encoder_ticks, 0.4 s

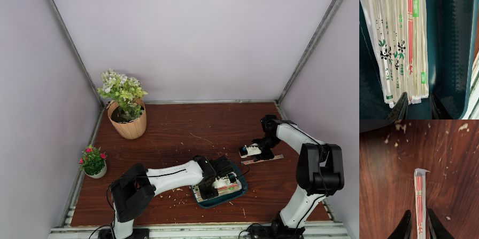R joints -3 105 73 -57 -9 -102, 327 -291 51, -4 17 -99, 99 16 -1, 19. L joints -63 107 79 -52 2 14, 163 -42 74, 2 -17 -99, -98 -20 1, 28. Camera -102 75 896, 62 0 -78, -2 -100 -1
2017,3246,2880,1405,1948,888,19,1327,3263,2943,1460,2069,2208,28

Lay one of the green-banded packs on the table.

2017,3246,2880,1405,1948,888,18,1332,3256,2890,1501,2068,2217,28
